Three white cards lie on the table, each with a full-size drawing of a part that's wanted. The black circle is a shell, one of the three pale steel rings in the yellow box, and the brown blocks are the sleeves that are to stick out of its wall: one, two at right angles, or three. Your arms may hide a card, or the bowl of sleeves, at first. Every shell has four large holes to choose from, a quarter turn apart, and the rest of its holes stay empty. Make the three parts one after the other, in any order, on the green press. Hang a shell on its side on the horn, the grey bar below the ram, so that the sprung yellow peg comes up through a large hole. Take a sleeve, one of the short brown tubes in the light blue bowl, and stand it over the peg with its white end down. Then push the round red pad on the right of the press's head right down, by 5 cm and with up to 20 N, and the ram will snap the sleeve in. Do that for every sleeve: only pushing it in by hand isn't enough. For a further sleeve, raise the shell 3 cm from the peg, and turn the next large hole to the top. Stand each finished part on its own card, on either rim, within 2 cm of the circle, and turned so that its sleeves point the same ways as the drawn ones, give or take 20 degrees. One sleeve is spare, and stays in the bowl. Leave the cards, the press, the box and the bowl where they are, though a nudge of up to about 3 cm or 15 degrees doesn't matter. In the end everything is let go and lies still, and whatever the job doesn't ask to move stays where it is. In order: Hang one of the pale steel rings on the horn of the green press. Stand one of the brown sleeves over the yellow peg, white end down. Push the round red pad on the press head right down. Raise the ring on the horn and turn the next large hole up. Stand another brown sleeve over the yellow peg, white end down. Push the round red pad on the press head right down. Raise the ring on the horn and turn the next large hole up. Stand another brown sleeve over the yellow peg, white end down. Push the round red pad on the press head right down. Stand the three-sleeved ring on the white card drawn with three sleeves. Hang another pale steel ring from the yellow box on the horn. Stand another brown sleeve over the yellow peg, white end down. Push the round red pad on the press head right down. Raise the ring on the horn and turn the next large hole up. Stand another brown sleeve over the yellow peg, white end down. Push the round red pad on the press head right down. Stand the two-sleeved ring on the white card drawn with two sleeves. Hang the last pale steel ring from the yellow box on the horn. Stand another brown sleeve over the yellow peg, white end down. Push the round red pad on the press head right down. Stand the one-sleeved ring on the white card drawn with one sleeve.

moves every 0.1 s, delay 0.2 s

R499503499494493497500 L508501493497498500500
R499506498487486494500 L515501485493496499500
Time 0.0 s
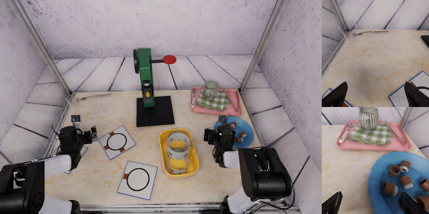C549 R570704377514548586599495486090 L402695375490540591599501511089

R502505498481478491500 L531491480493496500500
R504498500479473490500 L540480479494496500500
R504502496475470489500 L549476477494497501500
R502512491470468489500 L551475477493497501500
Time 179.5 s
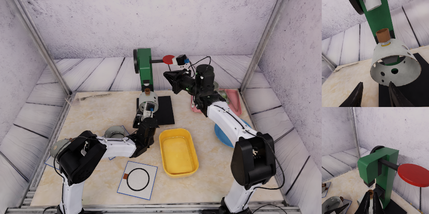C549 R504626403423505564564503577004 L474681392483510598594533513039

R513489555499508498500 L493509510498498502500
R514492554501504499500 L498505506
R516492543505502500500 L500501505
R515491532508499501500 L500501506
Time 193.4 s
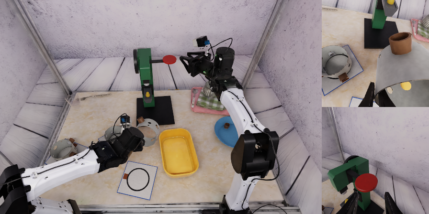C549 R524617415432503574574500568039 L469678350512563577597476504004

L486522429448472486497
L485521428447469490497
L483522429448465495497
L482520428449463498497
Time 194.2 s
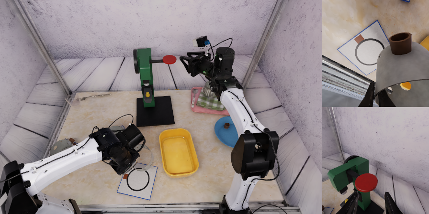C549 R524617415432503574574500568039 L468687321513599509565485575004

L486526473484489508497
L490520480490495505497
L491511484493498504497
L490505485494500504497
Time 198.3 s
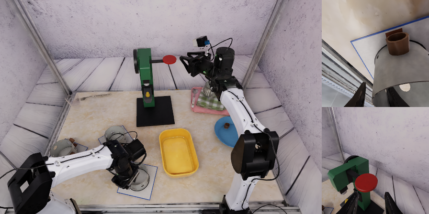C549 R524617415432503574574500568039 L465707311509599488550506587029

L493446496
L487449492
L481457487500499500500
L482471488
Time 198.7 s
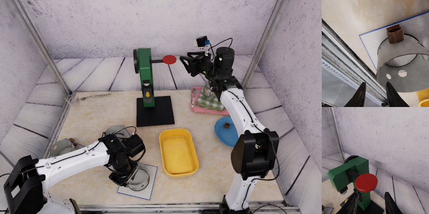C549 R524617415432503574574500568039 L464696310508599487550507586029

L487481493
L494489498
L497491501
L499491503
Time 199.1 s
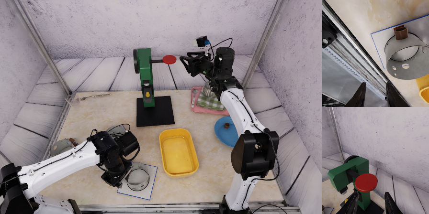C549 R524617415432503574574500568039 L460689307507599486550509586029

L500491503
L500493503
L499495502
L499497501
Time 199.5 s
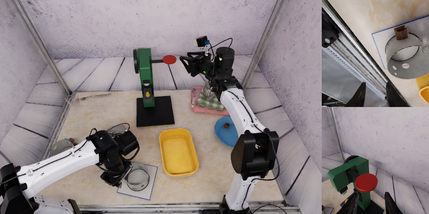C549 R524617415432503574574500568039 L460688307507599485550509586029

hold
hold
hold
hold
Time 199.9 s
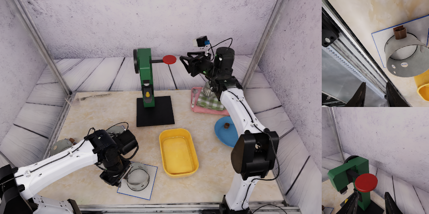C549 R524617415432503574574500568039 L460687307508599486549508587029

hold
hold
hold
hold
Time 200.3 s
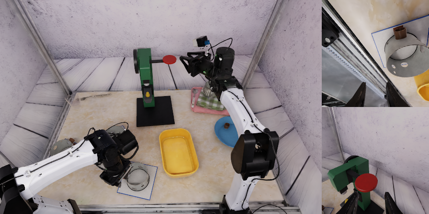C549 R524617415432503574574500568039 L460687307508599486549508587029

hold
hold
hold
hold
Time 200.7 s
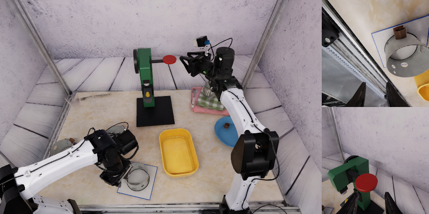C549 R524617415432503574574500568039 L460687307508599486549508587029

hold
hold
hold
hold
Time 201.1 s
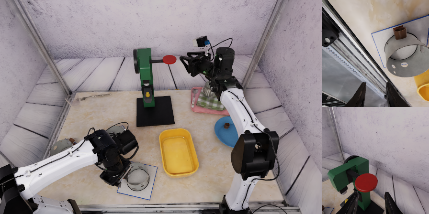C549 R524617415432503574574500568039 L460687307508599486549508587029

done
